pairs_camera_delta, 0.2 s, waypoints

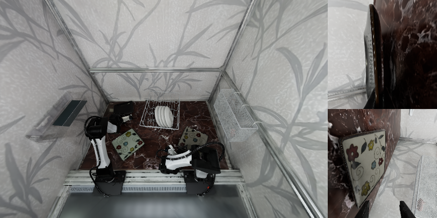R 149 290 781, 51 -34 79, 16 -87 -47, 39. L -399 58 1092, 4 -48 88, 16 87 47, 7. Camera 905, -1 -64 -77

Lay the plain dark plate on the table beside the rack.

R: position x=+0 y=+0 z=+0 grip=+1 | L: position x=-12 y=-1 z=-1 rotation rx=+0.0 ry=-3.9 rz=-2.6 grip=-7
